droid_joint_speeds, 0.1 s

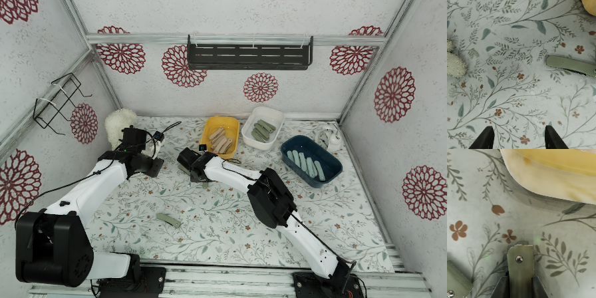R joints 52 146 124 -53 21 46, 392 105 15, 49 1 -87, 6 -100 2, 22. L joints -3 81 58 -34 -3 21, 357 287 137, 56 -2 -83, -34 -92 -21, 45. Camera -102 6 792, 63 3 -77, 3 -100 -1

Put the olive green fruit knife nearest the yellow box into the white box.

[-0.06, -0.23, -0.05, -0.22, -0.05, -0.24, 1.00, 0.00, 0.00, 0.00, 0.00, 0.00, 0.00, 0.52]
